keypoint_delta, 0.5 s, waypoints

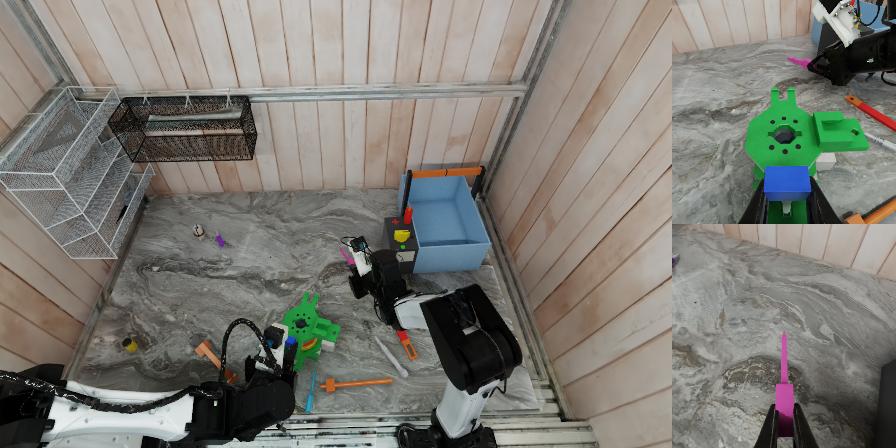R 27 826 523, -43 51 75, 87 0 50, 11. L -123 759 287, 29 39 87, 95 0 -32, 26. Camera 903, -2 78 63, 100 3 0

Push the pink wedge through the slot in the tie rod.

R547361431507522484485521475 L500500500476500508525500492
